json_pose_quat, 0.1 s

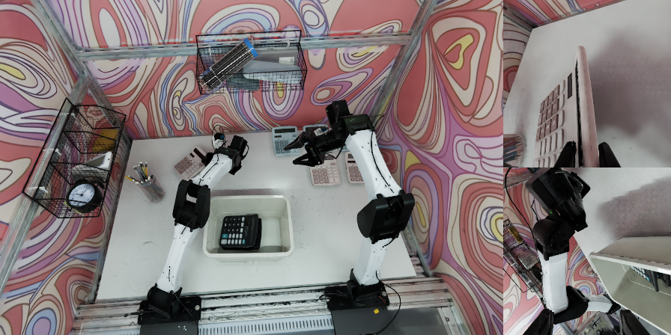R 389 -124 292, 11 81 -58, -48 -47 -74, 47. L 553 196 66, 50 68 -54, 29 -72 -63, 17. Camera -128 24 997, 56 -2 -83, -6 -100 -2
{"right": {"position": [0.389, -0.124, 0.292], "rotation": [0.454, -0.853, 0.247, 0.069], "gripper": 0.047}, "left": {"position": [0.553, 0.196, 0.066], "rotation": [0.373, -0.877, -0.037, -0.303], "gripper": 0.017}}

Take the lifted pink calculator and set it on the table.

{"left": {"position": [0.553, 0.198, 0.073], "rotation": [0.387, -0.868, -0.038, -0.309], "gripper": 0.000}}
